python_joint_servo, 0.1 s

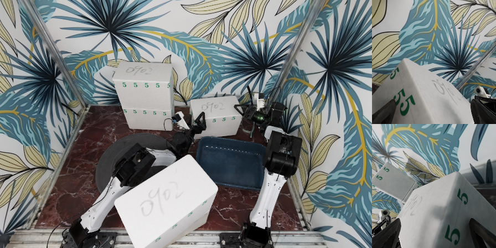R joints -20 132 92 26 -70 34, 573 -338 170, 63 77 -10, 47 -47 -74, 94. L joints -44 150 99 69 -22 -36, 523 -117 170, 90 -35 26, -43 -60 67, 94. Camera -109 -55 877, 63 -1 -78, 0 -100 2
right.servo_j([-0.347, 2.301, 1.604, 0.453, -1.217, 0.599])
right.gripper.move(0.094)
left.servo_j([-0.766, 2.613, 1.725, 1.198, -0.388, -0.633])
left.gripper.move(0.094)

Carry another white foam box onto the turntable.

right.servo_j([-0.315, 2.265, 1.587, 0.482, -1.266, 0.588])
left.servo_j([-0.779, 2.580, 1.715, 1.215, -0.317, -0.644])
